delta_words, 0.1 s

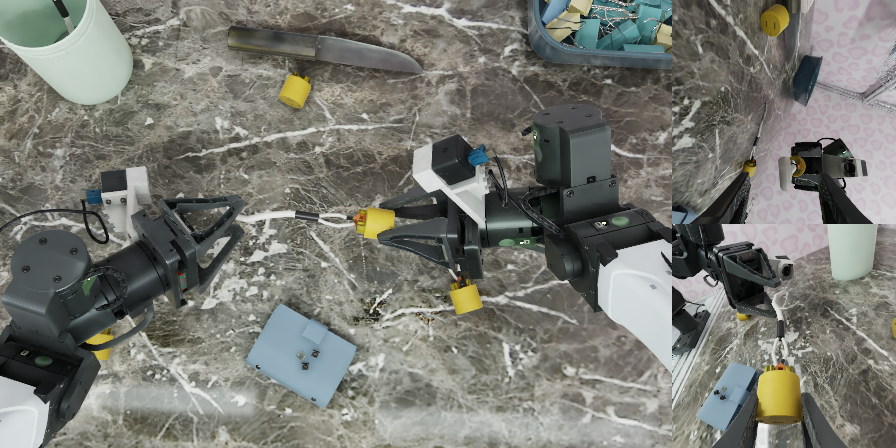R 70 648 105, -95 30 -1, 11 38 92, 31. L -91 654 108, 77 32 55, 10 -92 39, 51. Camera 768, 2 99 16, 100 -2 0

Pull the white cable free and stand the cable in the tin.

R right 0 close 31 L right 6 up 2 away 9 tipaway 1 ccw 1 open 1
